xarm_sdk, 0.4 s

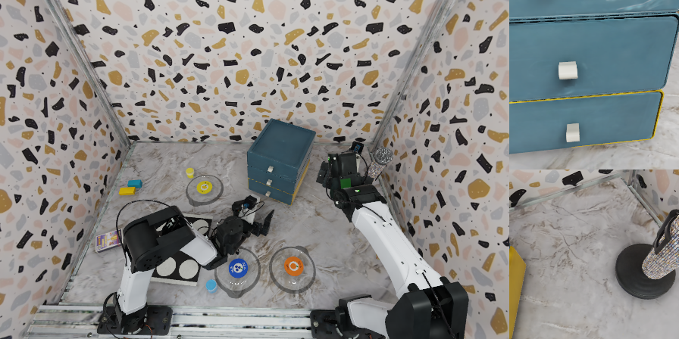R 365 -309 244, 75 -33 -57, -41 -91 -1, 94. L 337 -52 98, 85 -51 -13, -52 -86 1, 94. Camera -139 -43 866, 64 1 -77, 2 -100 0
right.set_servo_cartesian([364.9, -308.5, 243.8, -178.8, -55.3, -25.0])
right.set_gripper_position(844)
left.set_servo_cartesian([336.9, -51.6, 97.7, 174.7, -82.5, -25.8])
left.set_gripper_position(844)

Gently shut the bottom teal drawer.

finish()
